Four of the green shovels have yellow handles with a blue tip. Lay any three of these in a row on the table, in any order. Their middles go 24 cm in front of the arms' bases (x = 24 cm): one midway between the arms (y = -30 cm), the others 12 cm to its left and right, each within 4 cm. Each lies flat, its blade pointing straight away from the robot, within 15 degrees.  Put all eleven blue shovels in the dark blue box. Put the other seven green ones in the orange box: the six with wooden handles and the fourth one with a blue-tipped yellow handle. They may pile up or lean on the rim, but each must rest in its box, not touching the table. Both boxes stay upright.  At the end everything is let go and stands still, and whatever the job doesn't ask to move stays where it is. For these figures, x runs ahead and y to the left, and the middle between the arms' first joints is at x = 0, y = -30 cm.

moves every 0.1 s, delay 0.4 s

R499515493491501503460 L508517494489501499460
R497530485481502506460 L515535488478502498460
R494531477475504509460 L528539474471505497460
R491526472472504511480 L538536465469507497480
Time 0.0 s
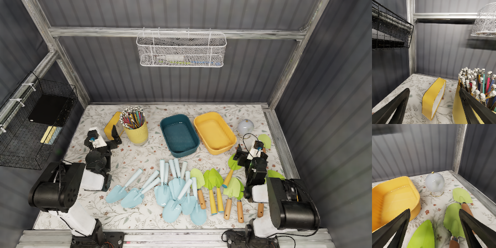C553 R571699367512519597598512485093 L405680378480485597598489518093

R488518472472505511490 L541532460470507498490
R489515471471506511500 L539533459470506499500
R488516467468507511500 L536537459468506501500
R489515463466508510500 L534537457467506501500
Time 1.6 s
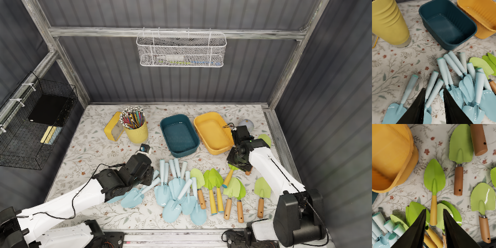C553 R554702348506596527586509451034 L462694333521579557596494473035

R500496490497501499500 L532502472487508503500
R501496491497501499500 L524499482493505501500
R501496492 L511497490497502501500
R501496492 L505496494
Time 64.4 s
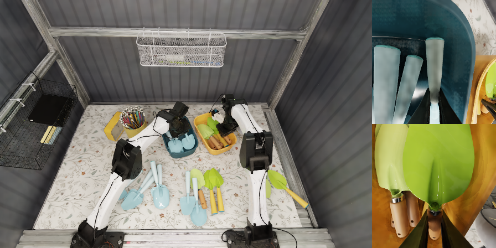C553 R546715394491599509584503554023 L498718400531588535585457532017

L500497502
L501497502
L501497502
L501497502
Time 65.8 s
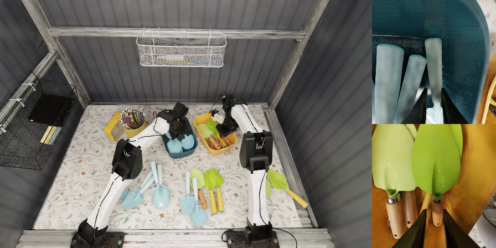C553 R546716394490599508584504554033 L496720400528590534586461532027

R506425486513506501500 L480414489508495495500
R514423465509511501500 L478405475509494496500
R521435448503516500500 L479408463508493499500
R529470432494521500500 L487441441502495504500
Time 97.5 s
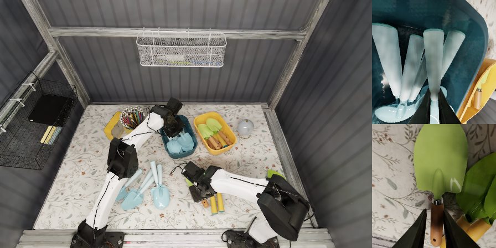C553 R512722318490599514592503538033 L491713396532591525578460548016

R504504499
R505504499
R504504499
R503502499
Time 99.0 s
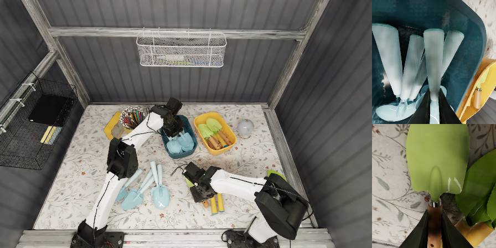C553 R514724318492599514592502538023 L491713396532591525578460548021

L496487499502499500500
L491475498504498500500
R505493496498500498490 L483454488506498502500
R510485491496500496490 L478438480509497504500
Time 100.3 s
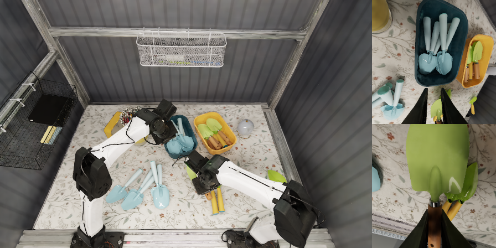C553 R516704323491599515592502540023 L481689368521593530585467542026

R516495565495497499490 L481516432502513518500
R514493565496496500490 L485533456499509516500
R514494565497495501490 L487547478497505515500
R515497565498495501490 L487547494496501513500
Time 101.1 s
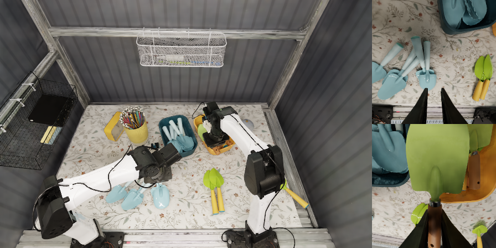C553 R529698371495599514593500536023 L473694327504596528598491517026

R497531501491498501490 L490514501498499506500
R495518498494499502490 L490515500498499507500
R493508500497499502490 L489515500498499507500
R493502500498499503490 L491513499498499507500
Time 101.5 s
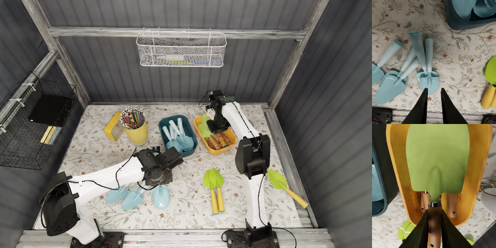C553 R535704389496599512593499537023 L473700327501597526598495518026

R493501500499499503490 L493509500499500505500
R494499499499500503490 L496503500
R493498499499500503490 L498500500
R494498499
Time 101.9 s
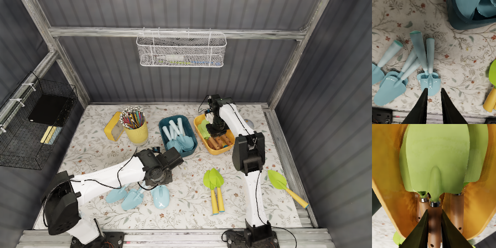C553 R535711389498600506592500538023 L472701327499597526598496518026

R494498499
R495499499
R496499500
R498500500
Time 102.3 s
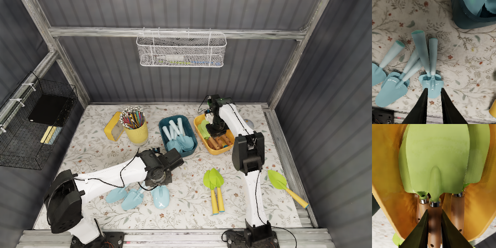C553 R535712389497600506592500539023 L471703327495597525598500519026

hold
hold
hold
hold
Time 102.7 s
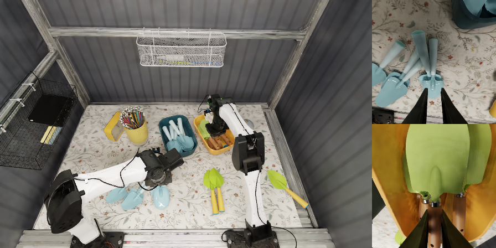C553 R534711389495600506592502539023 L471703327495597525598500519026

hold
R500500500500500500514 L496502506500501507500
R500500500500500500511 L491505512500502515500
R500486501503501501509 L496508522500503520500
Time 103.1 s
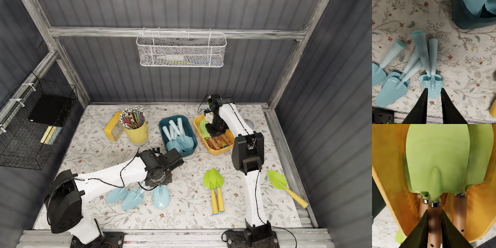C553 R534711389495600505592503539023 L471703327495597525598500519026

R500473501507502501500 L501509530501503521500
R500447494511506503500 L507518536503503515500
R501422488516510505500 L509526538504503509500
R501423465512515505500 L505533531504502499500
R501439445506518503500 L505535526504501489500
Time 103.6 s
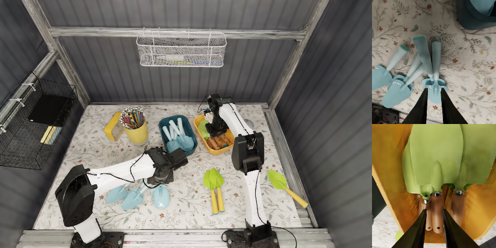C553 R533711389495600505592503539033 L471706331482595524598514517026

R499478429497518501500 L501526516504501486500
R498506425492517499500 L500517508502501486500
R499520424492516499500 L504512504501500486500
R499520427495516499500 L506506502500501488500
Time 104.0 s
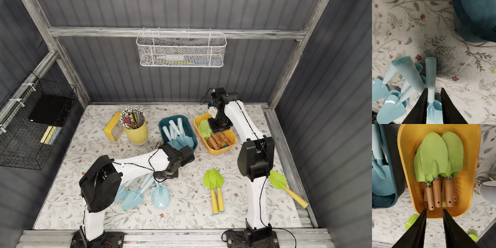C553 R534693384492598516595503530033 L472716340474593526596523515026

R499515428500515500500 L506498501501500490500
R498513428502514500500 L503497501501500493500
R499512436503511500500 L503496501501500494500
R500512444503509500500 L503496500500500495500
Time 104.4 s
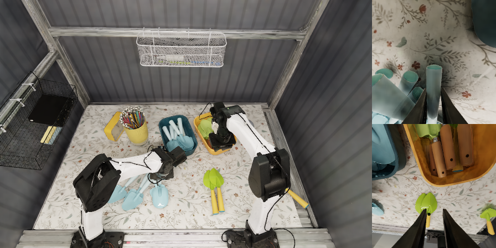C553 R534696357495600504599504515033 L468723341480594526597516516026

R501509461503505500500 L504496500500500496500
R502507471503502500500 L504496500500500496500
R501503486503501501500 L504496500500500496500
R501501494503501501500 L504496500500500496500
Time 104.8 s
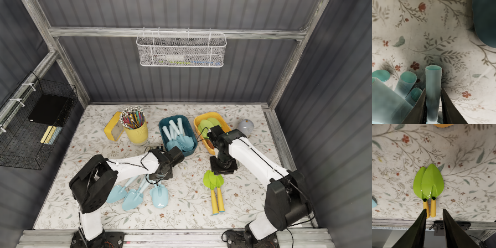C553 R534701332498600499600502505033 L467724341484595527598512516026

R500500499503501501500 L504496500500500497500
L504497501
L502498501
R501500498 L502499501
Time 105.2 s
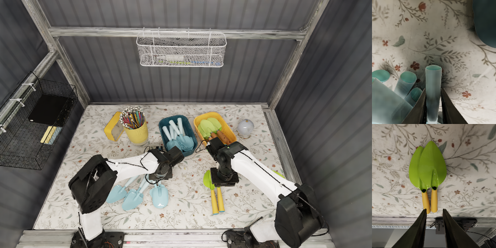C553 R534703323498600499600502503033 L467724341485595527598511516026

R501500498 L501499501
hold
hold
hold
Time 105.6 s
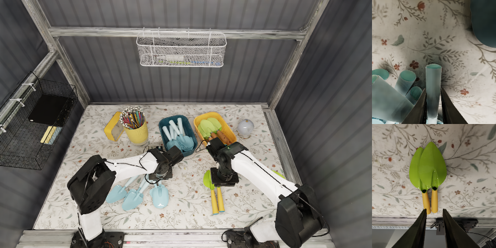C553 R534704323498600500600502503033 L468723341487596526598509516026

hold
hold
R498509506503499500494 L500499501500500500474
R495519513506498502494 L501499501500500500474
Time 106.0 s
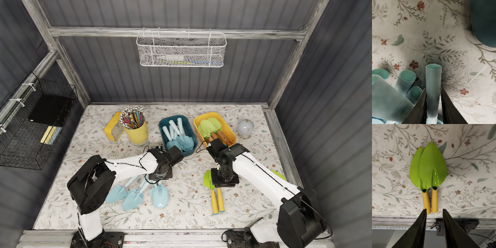C553 R534703323497600502600503503033 L468723341487596526598509516026

R495531512505498502500 L501499501500500500480
R496537511504499501500 L501499501501500500480
R498535507 L498494499499500501480
R500531505501499500500 L495490495498500502490
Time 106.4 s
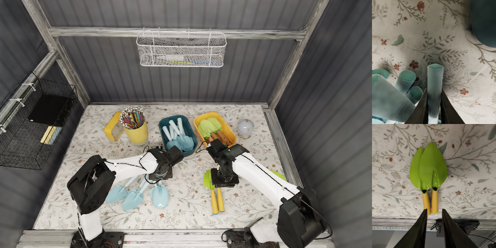C553 R534704323497600502600503503030 L468723341487596526598509516021

R500523504500499500500 L493478494497500503490
R500518504 L492469492497500504490
R502514502499499499500 L494458495498500503490
R503511499498499498500 L495452495498500502490
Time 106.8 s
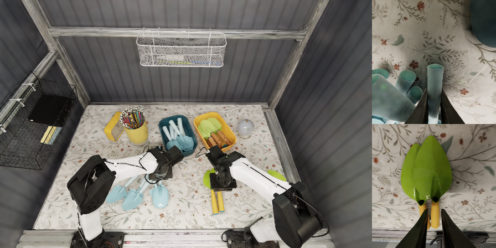C553 R534715323496600504600504503028 L468723341486596526598509516021

R503508499498499498500 L498459499499500501490
R503506500 L501469501501500499490
R503505500 L499486499
R503504500 L497496497
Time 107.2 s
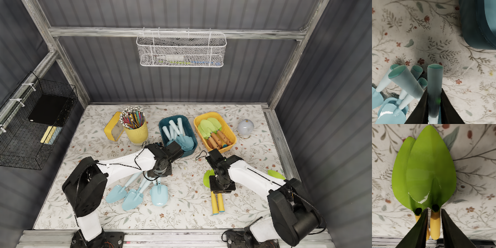C553 R534720323496600504600504503028 L468713341486596526598509516021

R503504500 L497499497
R503504500 L498499498
R503504500 L499499499
R502502500
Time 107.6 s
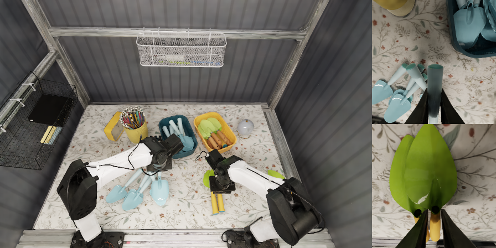C553 R534721323496600504600504503028 L469703342489595528598507517021

hold
hold
hold
hold
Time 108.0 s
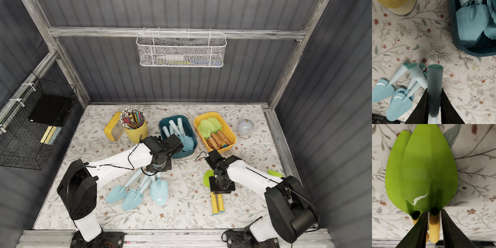C553 R534722322497600503600502504028 L469703342488595527598508517021

R500500500499501500473 L504499509498499498490
R500500500499501500473 L508497518497498494490
R500500500500501500484 L513495539497494490490
R500500500500501500484 L515498552496492487490
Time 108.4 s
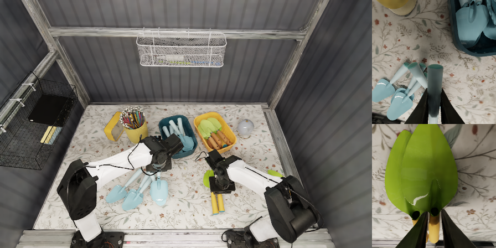C553 R534722322498600503600502505028 L469703342488595527598508517021

R504493494497501498484 L518499561497492485490
R507485487494501497490 L519498563498493484490
R507468487494503497490 L521497562500495484490
R505453489496506497490 L522497562501497483490
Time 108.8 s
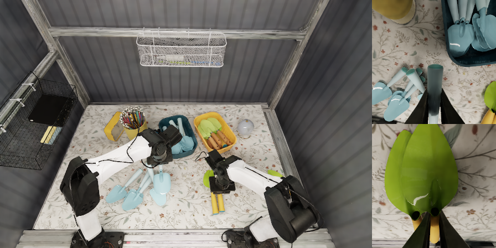C553 R534722322498600503600502505017 L471698350494596527598500522021

R481445499502507501490 L521498562502499483490
R461446504505508503490 L521499564504500483490
R439467503506506505490 L513514561503499485490
R428487502505505506490 L507529558501499488490
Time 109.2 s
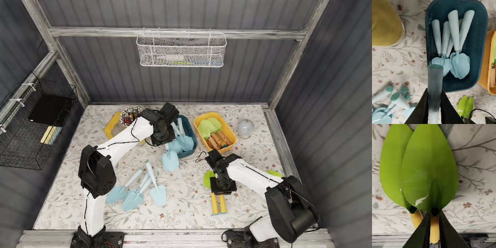C553 R536719320501600498600500504017 L476694373508595529593483531021

R426502497502504504490 L497547537495498494490
R424504499502504505490 L490556520491498499490
R421504503504504507490 L489552501489499502490
R421505505504503507490 L493542497491499502490
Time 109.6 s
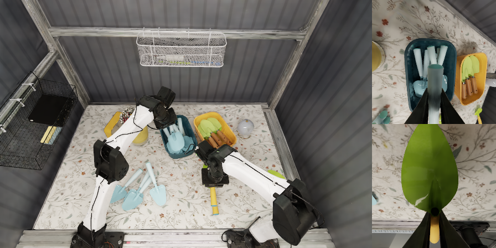C553 R522705323497600504600503501017 L480691396522590537588465533021

R440517509502503504490 L497534496493500501490
R458527514500504502490 L499531498494500501490
R480528513499504500490 L500526500496500500490
R489523512499502499490 L501522501
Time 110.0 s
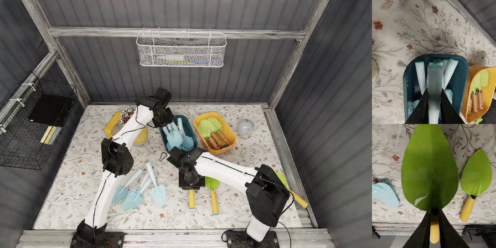C553 R502708322496600504600503503017 L476702403522592533586466538021

R492512510500502500490 L502519501
R493505509500502501490 L503517502
R493500507 L503515502
R495499504 L503515502
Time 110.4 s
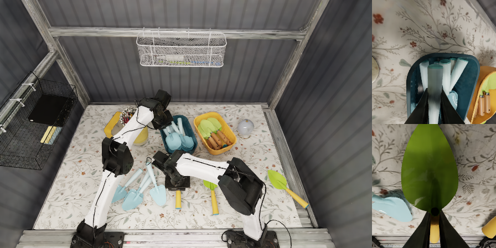C553 R488719325499600502600501502017 L474707402520594529586469540021

R495499503 L503515501
R495499502 L502513501
R495499502 L501508501
R495499502 L500503500
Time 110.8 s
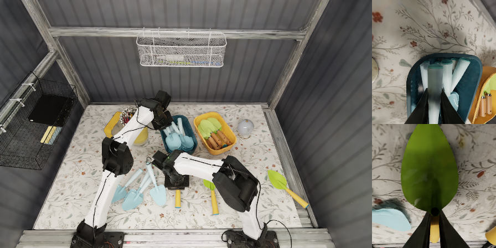C553 R488722326500600502600500500017 L474708402520594529586469540021

R496499501
R497499501 L500497500
R498499500 L500496500
R498499500 L500496500
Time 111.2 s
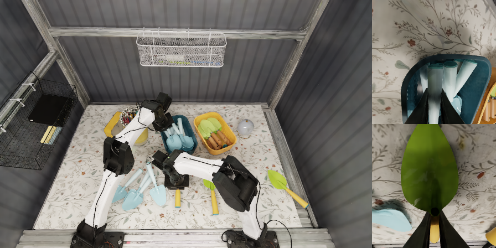C553 R488722327500600502600500500017 L475712402520594527586470541021

L500496500
L500496500
L500496500
L500496500
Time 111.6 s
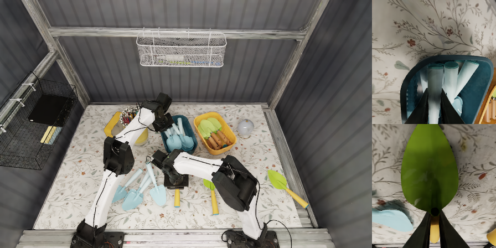C553 R487722327499600502600501500017 L475712402520594527586470541021

L500496500
R500499500501500500514 L500496500500500500514
R500499500501500500511 L500496500500500500511
R500499500501500500509 L500497500501500500509
L500503499
L499505498
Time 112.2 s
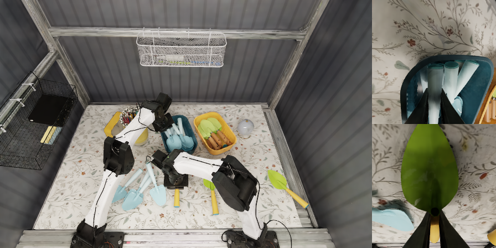C553 R487722327499600502600501500018 L475712402520594527586470541022

hold
R505486497 L496485500502499500500
R509473495500498500500 L493469500505497499500
R517451493502495502500 L489442493508495499500
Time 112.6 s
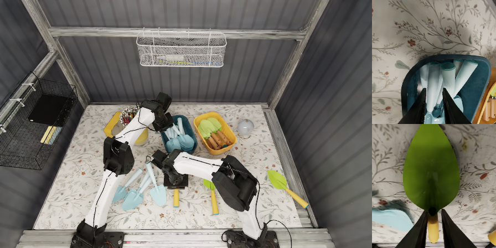C553 R487722327498600502600502499028 L475712402520594527586470541032

R522431492503492504500 L486418486512493498500
R541442488502491502500 L495416467511493500500
R559464485500491499500 L505429449508494503500
R577492479497492494500 L515462432502497507500
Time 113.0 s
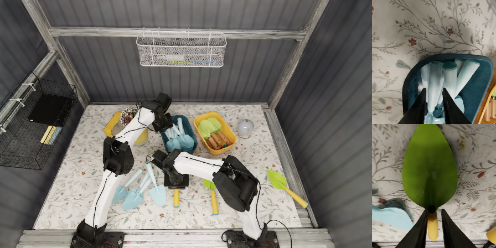C553 R487720327499600502600501500028 L474711401520594527586470541032

R583506475495493492500 L526489420497501510500
R571507478496494495500 L514504414494501513500
R560503481498494497500 L498504416494499515500
R542501486499496499500 L476498420496495516500
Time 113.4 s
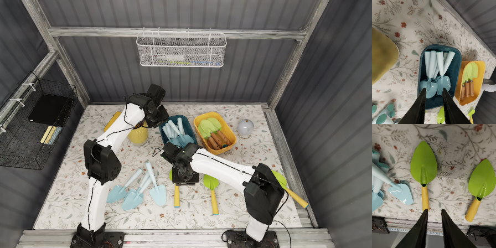C553 R498703324492600506600507505028 L472686391520591537583465543032

R531502488499498499500 L465493424498494515500
R519502492 L458498430500494514500
R512502493 L457505435501496513500
R507501495 L467523457500498512500
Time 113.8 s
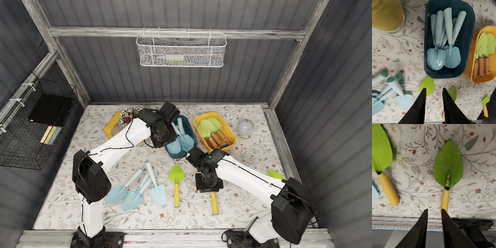C553 R520705318497600503600503506028 L478686361511595528589478540032

R506501495 L476538478498499511500
R506501495 L484539495497498510500
R506501495 L489534499497499508500
R505500495 L493519502499499506500
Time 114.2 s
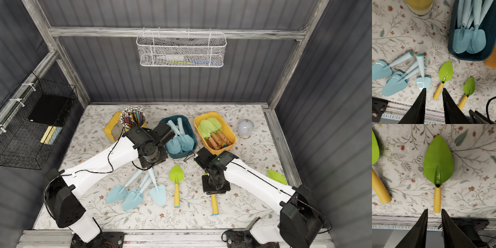C553 R525705317497600503600503506028 L467686338499596527590489542032

R504500496 L493511503500499505500
R502500498 L494507503500499505500
L493507502500499505500
L493506502499499505500
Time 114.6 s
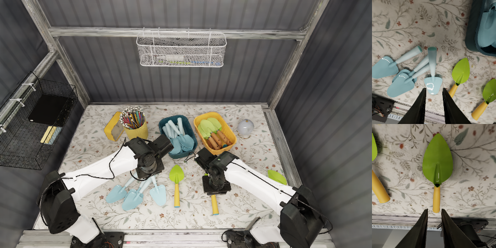C553 R526705316497600502600503507028 L463696333493597522591497542032

L493506501499499505500
L494505501500499505500
L495503500500499503500
L496501499
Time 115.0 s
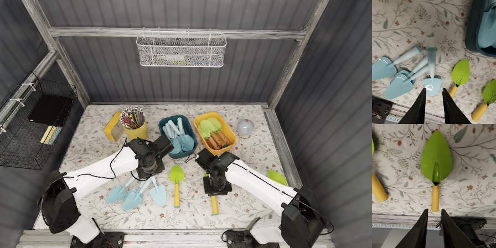C553 R526705315498600502600502508028 L463697334493597523590496542032

L497501498
L498501498
L499501498
hold
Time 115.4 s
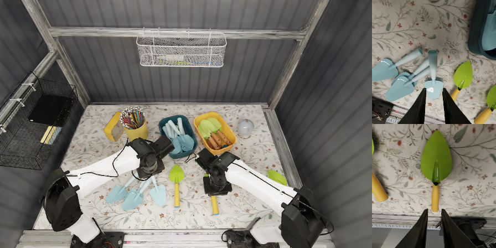C553 R526705315498600502600502508028 L462698334490597523590499543032

hold
hold
hold
R496510505503500502505 L504508507502501498500
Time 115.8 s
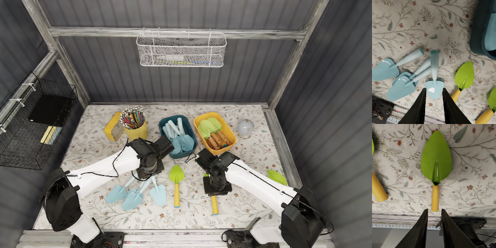C553 R526705315498600502600502508028 L461698334489597523590500544032

R492519510505500504505 L508517513504502496500
R492531510505500504500 L507529516504502496500
R492536511505501504500 L506535518503502497500
R494535509503500503500 L504533516502503498500
R495530507502500502500 L503527513502503498500
R495521507503500502500 L503518510502503498500
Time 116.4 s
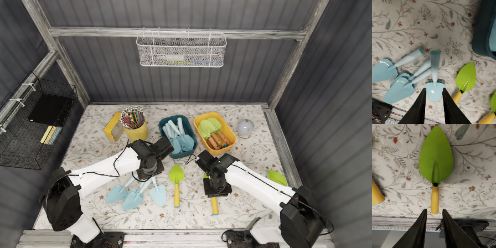C553 R527709315497600502600502508032 L461702335489597523590500544032

R495516506502500502500 L504514508501502498500
R497512504 L503510506
R498510502500500500500 L501509503500502499500
R498507502 L502506502
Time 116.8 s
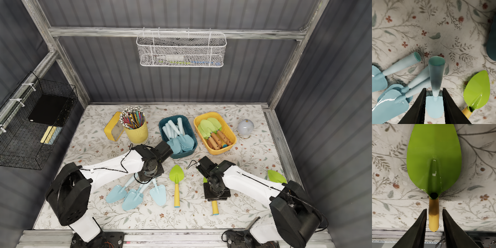C553 R528720315498600502600502507032 L459713337488597522589501545032

R497504502 L503503503
R497502503 L504502503
R497502503 L504502503
R497502503 L503502503
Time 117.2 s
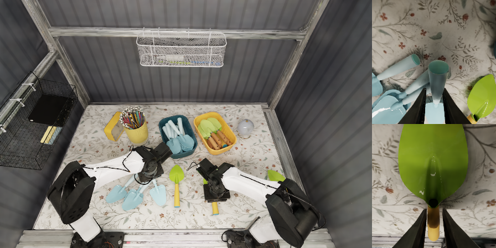C553 R528723314498600502600502506032 L459716337488597522589501545032

R497502503 L503502502
R497502502 L503501502
R498501501 L503501501
L502500500
